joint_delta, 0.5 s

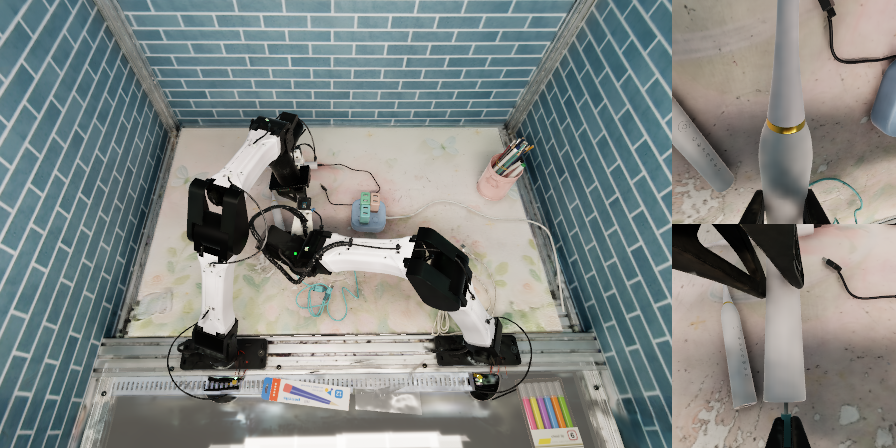R joints 69 124 94 -31 42 61, 286 126 98, 75 9 -66, -1 -99 -14, 4. L joints -18 124 111 -76 14 -16, 385 129 111, -6 -24 -97, -4 -97 25, 23. Camera -157 50 930, 49 -2 -87, -2 -100 1

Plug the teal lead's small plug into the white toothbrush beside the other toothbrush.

R489501502526530497496 L497503497451509497477
